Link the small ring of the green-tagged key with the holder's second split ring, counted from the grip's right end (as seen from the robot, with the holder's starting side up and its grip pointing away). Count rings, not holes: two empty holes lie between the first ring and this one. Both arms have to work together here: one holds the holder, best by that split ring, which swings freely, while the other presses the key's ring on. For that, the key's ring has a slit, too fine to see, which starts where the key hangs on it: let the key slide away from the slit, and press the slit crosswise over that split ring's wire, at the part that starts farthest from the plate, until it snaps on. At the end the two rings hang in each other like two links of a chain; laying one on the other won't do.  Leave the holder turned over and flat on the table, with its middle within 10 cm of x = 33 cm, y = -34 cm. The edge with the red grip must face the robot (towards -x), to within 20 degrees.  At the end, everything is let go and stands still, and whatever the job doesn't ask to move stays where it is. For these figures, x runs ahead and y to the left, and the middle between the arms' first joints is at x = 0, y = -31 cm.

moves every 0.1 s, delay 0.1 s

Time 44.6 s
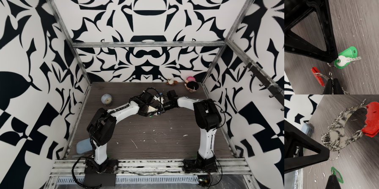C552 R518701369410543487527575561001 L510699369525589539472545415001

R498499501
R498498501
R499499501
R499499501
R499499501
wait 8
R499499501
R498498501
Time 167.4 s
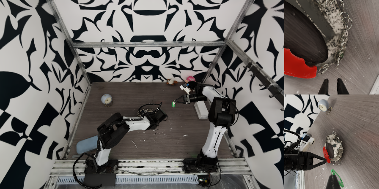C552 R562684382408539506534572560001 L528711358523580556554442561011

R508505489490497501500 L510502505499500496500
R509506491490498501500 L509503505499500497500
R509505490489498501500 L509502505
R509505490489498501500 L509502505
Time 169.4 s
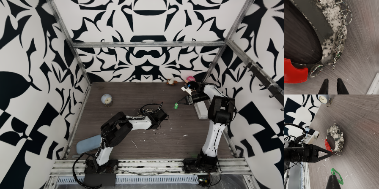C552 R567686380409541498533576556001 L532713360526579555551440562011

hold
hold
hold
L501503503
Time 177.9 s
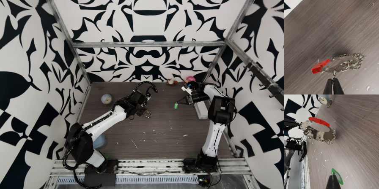C552 R567686380408540499533576556001 L499677362525578557572524435001

L503478504516522506499
L504478504516522506499
L504478504516522505499
L504478504517522505499
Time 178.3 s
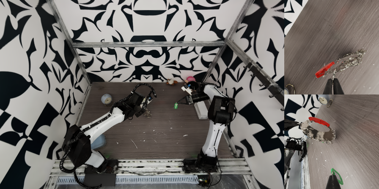C552 R567686380408540499533576556001 L499677363528575559556537426001

L504479504517523505499
L505479503517523506499
R488498493 L506478503516522506499
R475495486 L506479503516522505499
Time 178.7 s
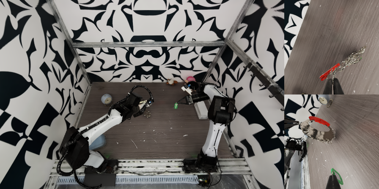C552 R567686380408540499533577555001 L498676363533572561537550421001

R477493488 L505479502513517503499
R470488491504500500500 L505479502513518502499
R468488493504502501500 L506479501514519503499
R475493494502502501500 L506479501512516501499
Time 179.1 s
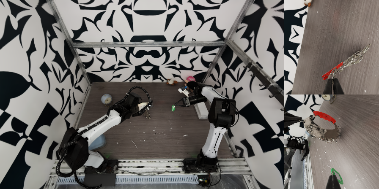C552 R559684373409542497533577555001 L498676364537570561520558421001

R471490495502502502500 L506479500513517502499
R469489496503503502500 L507479500513518502499
R474492496502503503500 L506479499512516501499
R470488495503502503500 L506479499512517502499
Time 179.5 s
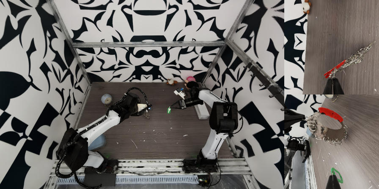C552 R550683367410543496534577554001 L498676364540568561506565424001

R468487497503503503500 L507478499513519502499
R474490497502502503500 L507478499512516501499
R469488496503502503500 L507478499513518501499
R468487496504503503500 L507478498513519502499
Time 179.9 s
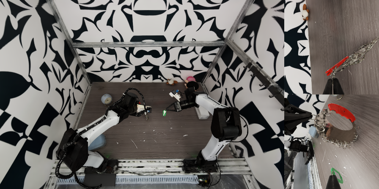C552 R541681362410542496534577554001 L498677364544567560492569428001

R474490498503503502500 L507478499512517500499
R470487498504502502500 L507478498513518501499
R468488500505503501500 L508478498514519502499
R475493500504503500500 L508478498512516501499
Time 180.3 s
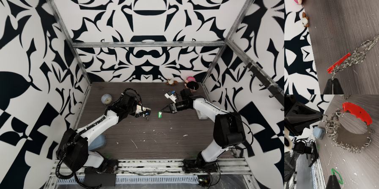C552 R532678357409541496532578553001 L498677365547566558478573435001

R472491501504503500500 L507477498512517501499
R474490506505504500500 L507478498513518501499
R478492507505504500500 L507478499512517500499
R478491508506504501500 L507478498510513499499
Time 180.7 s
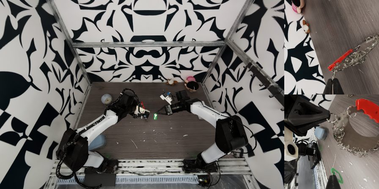C552 R524677353409541495533579553001 L498677365551566556466575443001

R481490511506504501500 L508478498508510497499
R482491512506504501500 L507478498507507496499
R485491512506503501500 L507478499506506495499
R487491514507503501500 L507478499505505494499
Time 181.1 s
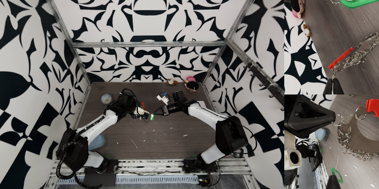C552 R519676352409542495533579552001 L498676364552565555461575448001

R488491516507503501500 L505479500505504494499
R487490518507503502500 L504481501505502495499
R486489519507502502500 L503484502504501496499
R486489521507502502500 L503489503503500498499
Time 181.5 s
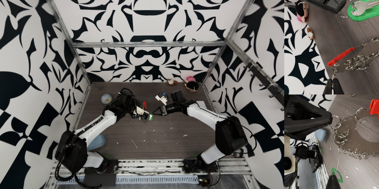C552 R517676351410542495534579551001 L499673364556562554461578451001

R488490520507502502500 L502494503
R490494518507502501500 L501496503
R492495516506502501500 L501496503
R492495516506502502500 L501496503
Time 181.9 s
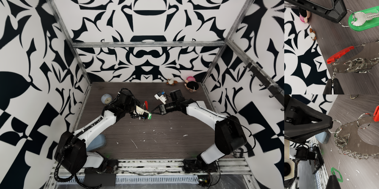C552 R515675352409542496534578552001 L499672364557561555462579452001

R493495516506502502500 L501497502
R493495516506502502500
R494495514506502501500
R495495510505501501500 L499502501
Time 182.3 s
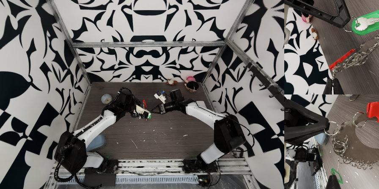C552 R515675355409542497534578553001 L500671364558560555462580453001

R497496506504501501500 L499502501
R499498503 L499502501
L499502501
R500502499 L500502500
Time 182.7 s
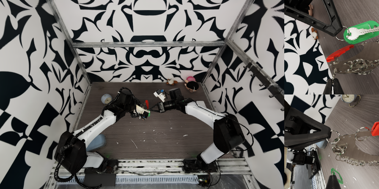C552 R513673357409541500534576556001 L499671364557560556462580453001

R501502498 L500502500
R501502498 L500502500
R501502498
R501502498 L500502500
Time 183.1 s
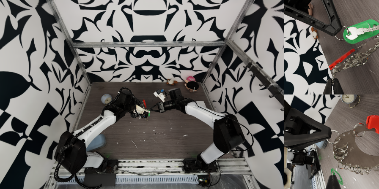C552 R513673357409541500534576556001 L499671365557560556462580453001

R501502498
R501502498
R501502498
R501502498
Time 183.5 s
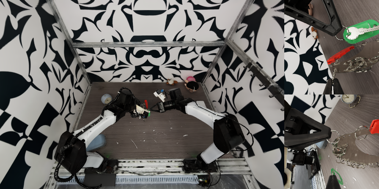C552 R513673357409541500534576556001 L499671365557560556462580453001

R501502498
R501502498
R500501499
hold
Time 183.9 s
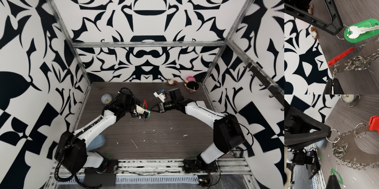C552 R514674357409541500534576556001 L499671365557560556462580453001

hold
hold
R498499502
R495498503
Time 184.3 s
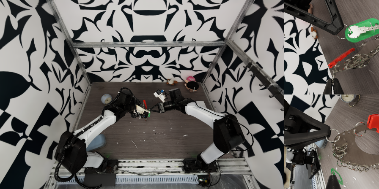C552 R514674357409541500534576555001 L499671365557560556462580452001

R493498505
R492497508
R491496511
R493494511
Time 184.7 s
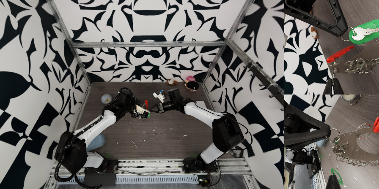C552 R512675357409541499534576555001 L499671365557560556462580452001

R495494508
R497494506
R497495506
R497495506
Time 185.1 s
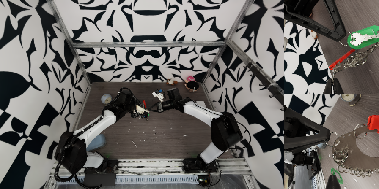C552 R511674357409542499534576555001 L499671365557560556462580452001

R497494506
R498495505
R499497503
hold
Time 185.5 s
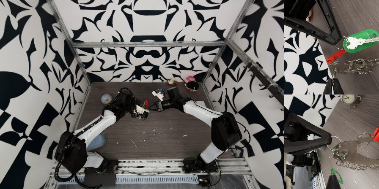C552 R511673359409541500534576555001 L499671365557560556462580452001

hold
hold
hold
hold
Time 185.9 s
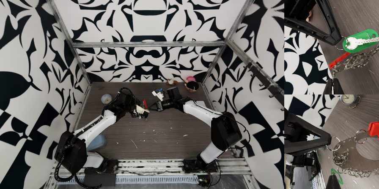C552 R511673359409541500534576555001 L499671365557560556462580452001

hold
hold
hold
hold
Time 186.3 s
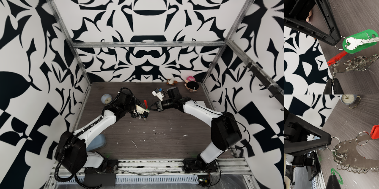C552 R511673359409541500534576555001 L499671365557560556462580452001

hold
hold
hold
hold
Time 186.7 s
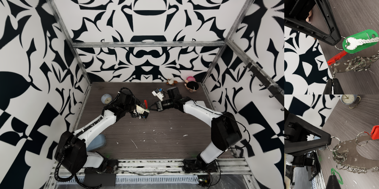C552 R511673359409541500534576555001 L499671365557560556462580452001

hold
hold
hold
hold
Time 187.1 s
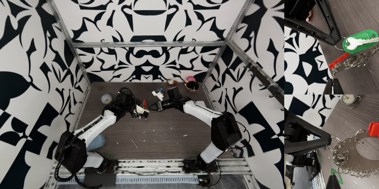C552 R511673359409541500534576555001 L499671365557560556462580452001

hold
hold
hold
hold
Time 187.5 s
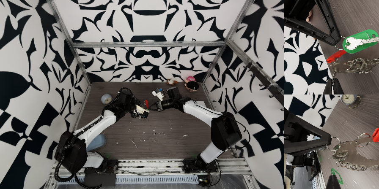C552 R511673359409541500534576555001 L499671365557560556462580452001

hold
hold
hold
hold
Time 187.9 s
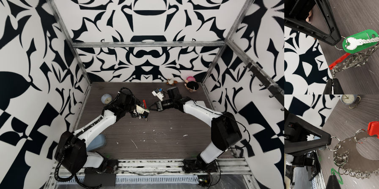C552 R511673359409541500534576555001 L499671365557560556462580452001

hold
hold
hold
hold
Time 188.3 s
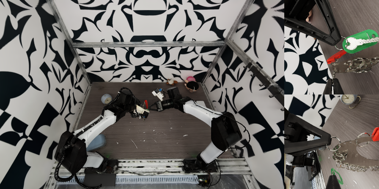C552 R511673359409541500534576555001 L499671365557560556462580452001

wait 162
R497500503
R495499506
R493498508
R492499509
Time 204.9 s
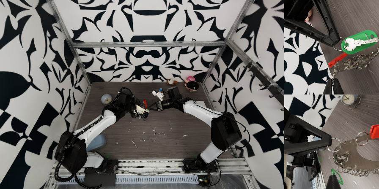C552 R511673359409541500534576556001 L499671365557560556462579452001

R493502507
R493503506
R493503507
R494503506
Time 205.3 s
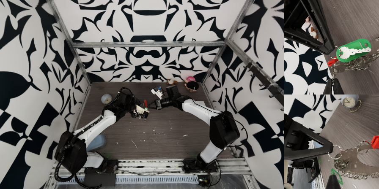C552 R509671361408540500533575557001 L499671365557560556462579452001

R496504505
R497505503497501499500
R498505502497501499500
R498505502497501499500
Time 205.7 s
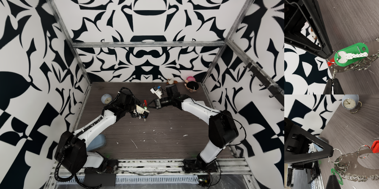C552 R508671362408540500533575558001 L499671365557560556462579452001

R498505502497500499500
R498504502
R499503501
R500501499
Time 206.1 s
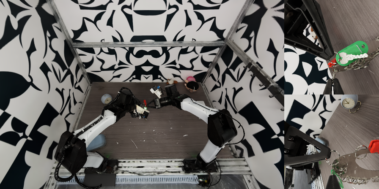C552 R508672363409540500533576556001 L499671365557560556462579452001

R500501498
hold
hold
hold
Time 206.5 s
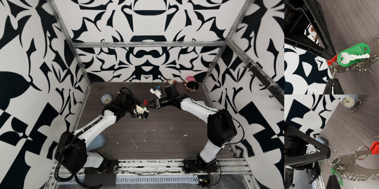C552 R507672363409541499534576555001 L499671365557560556462579452001

hold
hold
hold
hold
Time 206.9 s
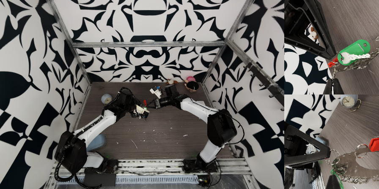C552 R507672363409541499534576555001 L499671365557560556462579452001

hold
hold
hold
hold
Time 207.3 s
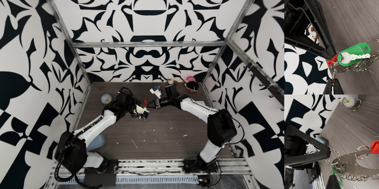C552 R507672363409541499534576555001 L499671365557560556462579452001

hold
hold
hold
hold
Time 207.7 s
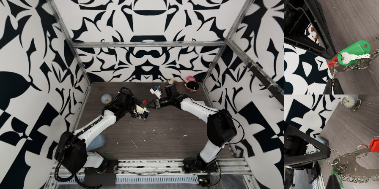C552 R507672363409541499534576555001 L499671365557560556462579452001

hold
hold
hold
hold
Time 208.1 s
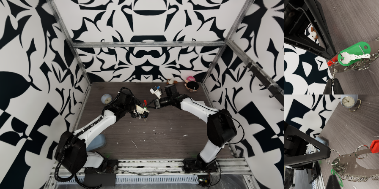C552 R507672363409541499534576555001 L499671365557560556462579452001

hold
hold
hold
hold
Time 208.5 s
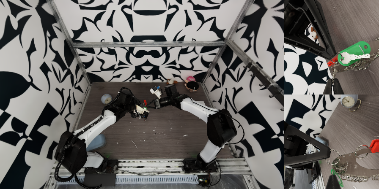C552 R507672363409541499534576555001 L499671365557560556462579452001

hold
hold
hold
hold
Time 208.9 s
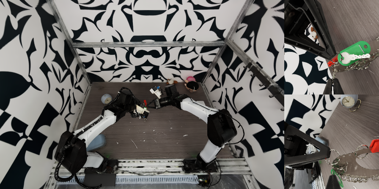C552 R507672363409541499534576555001 L499671365557560556462579452001

hold
hold
hold
hold
hold
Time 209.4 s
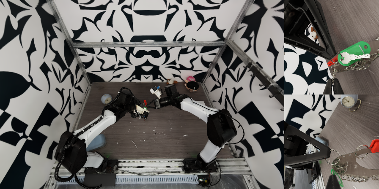C552 R507672363409541499534576555001 L499671365557560556462579452001

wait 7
R499500501
R498500501
R497499502
R496499503
R495499503
R494499504
R495499504
R496500505
R496501504
R496501504
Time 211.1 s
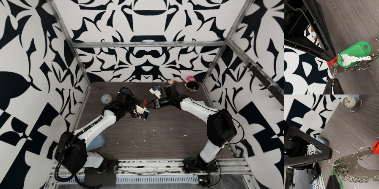C552 R507672363409541499533576556001 L499671365557560556462579452001

R496500504
R497500504
R497499502
R498499500
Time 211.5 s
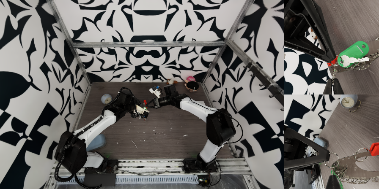C552 R507672364409541500534576555001 L499671365557561556462579452001

hold
hold
hold
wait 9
R499499500
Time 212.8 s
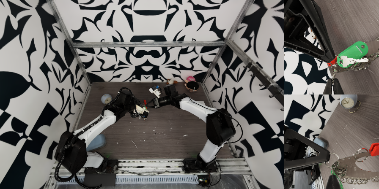C552 R506672364409541500534576555001 L499671365557561556462579452001

R499498501
R499498502
R499497502
R500497502
R500498501
R500498501
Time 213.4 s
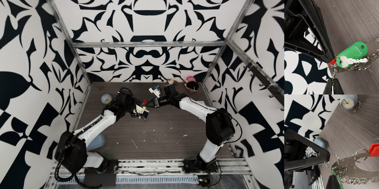C552 R506672364409541500534576555001 L499671365556561556462579452001

R500498500
R500498500
R501498500 L502500499
R501498500 L502499499
R500498500
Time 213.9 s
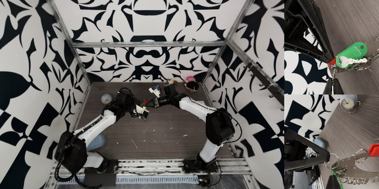C552 R506672365409541500534576555001 L498671365556561556462579452001

hold
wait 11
R501499500
R502500501
R503500501
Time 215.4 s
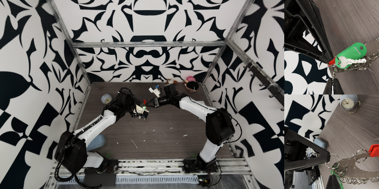C552 R506672365409541500534576555001 L499671365556561556462579452001

R503500502
R503501501
R503501501
R503501501
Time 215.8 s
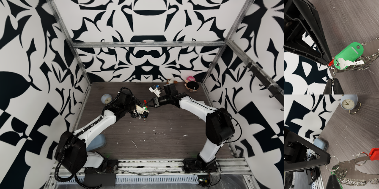C552 R506671365409541500534576556001 L499671365557561556462579452001

R503502501
R503502501
R502502501
R502502501 L498501501
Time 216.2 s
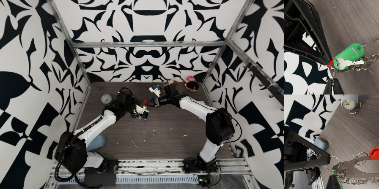C552 R506671365409540499533576556001 L499671365557560556462579452001

R502502501 L498501501
R502502501 L498501501
R501502501 L498501501
R501502500 L498501501
